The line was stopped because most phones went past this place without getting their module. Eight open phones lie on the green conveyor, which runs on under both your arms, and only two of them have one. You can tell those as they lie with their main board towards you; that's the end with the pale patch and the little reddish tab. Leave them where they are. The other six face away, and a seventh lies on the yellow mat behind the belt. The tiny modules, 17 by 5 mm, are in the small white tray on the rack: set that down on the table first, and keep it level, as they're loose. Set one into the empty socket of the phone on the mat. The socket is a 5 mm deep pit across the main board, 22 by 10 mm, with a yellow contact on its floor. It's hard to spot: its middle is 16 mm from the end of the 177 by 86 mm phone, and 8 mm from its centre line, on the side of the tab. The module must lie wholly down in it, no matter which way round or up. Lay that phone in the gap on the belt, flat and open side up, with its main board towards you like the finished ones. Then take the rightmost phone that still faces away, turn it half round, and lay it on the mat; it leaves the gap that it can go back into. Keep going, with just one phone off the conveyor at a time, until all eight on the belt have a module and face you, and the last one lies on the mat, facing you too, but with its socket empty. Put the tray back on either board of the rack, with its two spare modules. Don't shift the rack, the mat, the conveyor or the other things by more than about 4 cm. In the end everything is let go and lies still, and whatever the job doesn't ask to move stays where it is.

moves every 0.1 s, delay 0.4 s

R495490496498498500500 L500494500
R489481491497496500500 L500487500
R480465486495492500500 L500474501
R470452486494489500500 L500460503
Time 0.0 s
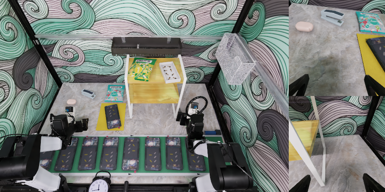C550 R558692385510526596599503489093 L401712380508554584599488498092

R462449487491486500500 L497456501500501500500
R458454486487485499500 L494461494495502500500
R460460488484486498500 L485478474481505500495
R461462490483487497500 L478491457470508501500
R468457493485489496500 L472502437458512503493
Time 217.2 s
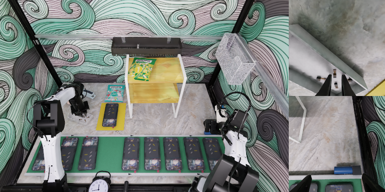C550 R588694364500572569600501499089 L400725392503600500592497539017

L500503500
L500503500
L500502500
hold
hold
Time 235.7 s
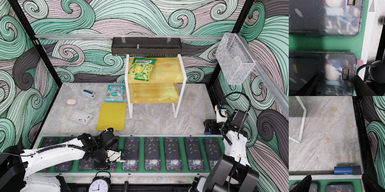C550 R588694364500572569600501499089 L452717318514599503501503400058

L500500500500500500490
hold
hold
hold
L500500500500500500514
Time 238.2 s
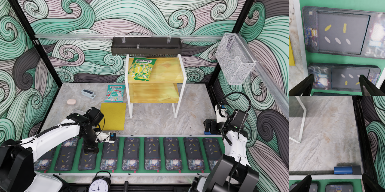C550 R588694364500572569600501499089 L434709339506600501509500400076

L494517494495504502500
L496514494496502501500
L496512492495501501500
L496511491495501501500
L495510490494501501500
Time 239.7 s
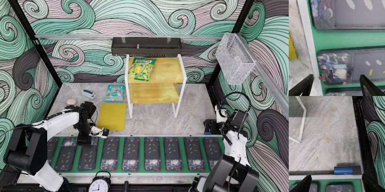C550 R588694364500572569600501499089 L422715347499600493501493400077

hold
L501499502
L501499502
L501499502
L501499502
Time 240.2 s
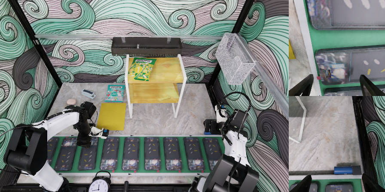C550 R588694364500572569600501499089 L422715346499600491501491400077

L501499502
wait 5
L500502500501499500500
L499505501501498500500
L498508501501496500500
L498510501501494500500
L497511499500495500500
L497512498499495500500
L497513498499496500500
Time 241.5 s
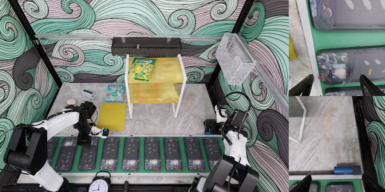C550 R588694364500572569600501499089 L422715347499600492501492400077

L497511498500496500500
L497511497500497500500
L497511498
L497513498
L497514498
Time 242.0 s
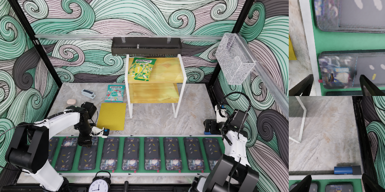C550 R588694364500572569600501499089 L422717347499600493505493400077

L497514498
L497515498
L500500500500500500500
hold
L500499500
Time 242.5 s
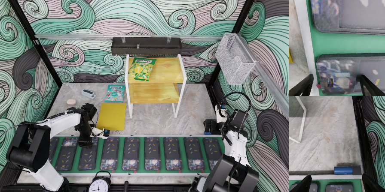C550 R588694364500572569600501499089 L422720347500600493505493400077

hold
L500501502
L500502502
L500502501501500500460
L500502502501500500460
L500502503501500500460
L500502503502500500460
L501502504502500500460
L500502503502500500460
L500494502
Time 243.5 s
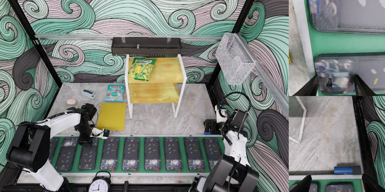C550 R588694364500572569600501499089 L422720347500600492505492400058

L500485502
L500472502
L500460503
L498458501500492500490
L496461498499486500490
L494473503497469500490
L493482508496454500490
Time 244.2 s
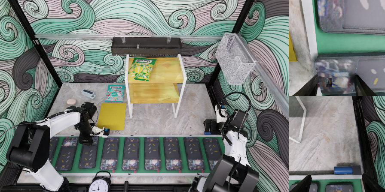C550 R588694364500572569600501499089 L423717349500600494505494400058

L493489515496442499490
L495495519495435499490
L497496521495431498490
L499495522497429497490
L503494523498428497490
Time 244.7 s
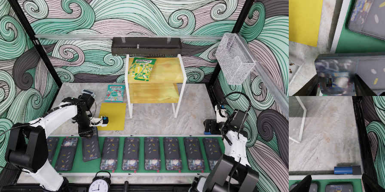C550 R588694364500572569600501499089 L422707355501600497533497406058

L506494522498427497490
L512494522498426496490
L515494521498426496490
L520494517498426496490
L524494516498426497490
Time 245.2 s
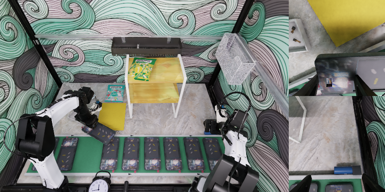C550 R588694364500572569600501499089 L421707366504600498591495459058

L528494512499427497490
L528494511499426497490
L526494510499426497490
L525495511499425498490
L520500509499433499490
